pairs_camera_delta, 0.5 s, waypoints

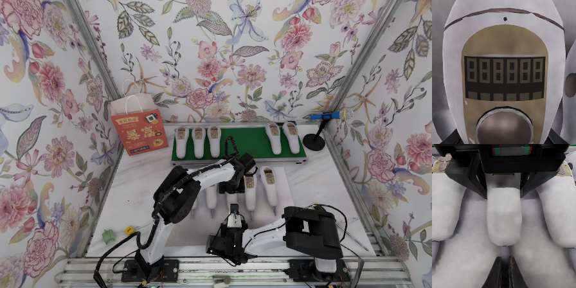R 70 301 864, 2 -35 94, 100 0 -2, 9. L 69 207 937, 2 51 86, 100 -4 0, 59. Camera 875, -1 -64 -76

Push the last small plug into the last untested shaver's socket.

R: position x=+1 y=-1 z=+2 rotation rx=+0.0 ry=+0.1 rz=-0.3 grip=-9 | L: position x=-1 y=+1 z=-1 rotation rx=-0.5 ry=-0.3 rz=+0.0 grip=-25
